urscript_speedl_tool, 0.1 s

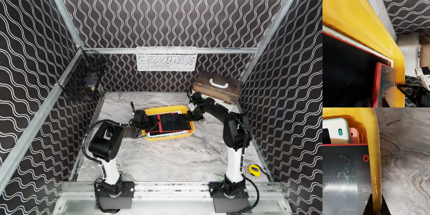R 209 825 542, -17 97 17, 98 15 12, 8. L -25 813 521, 67 51 54, 48 -85 20, 19. Camera 882, 0 78 62, 100 0 0

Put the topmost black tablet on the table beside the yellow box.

speedl(in_tool([-0.004, 0.002, 0.003, -0.03, 0.02, 0.01]), a=5) # right
rq_move(255) # right
speedl(in_tool([0.011, 0.044, -0.014, -0.30, 0.00, -0.14]), a=5) # left
rq_move(199) # left
